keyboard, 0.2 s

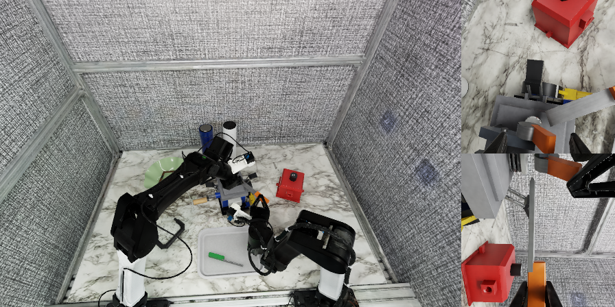R 109 735 449, 16 1 99, -1 -100 1, 14. L 24 695 524, 52 78 36, 38 16 -91, 52. Camera 885, 0 73 68, 100 1 0

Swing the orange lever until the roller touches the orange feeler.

R> x14
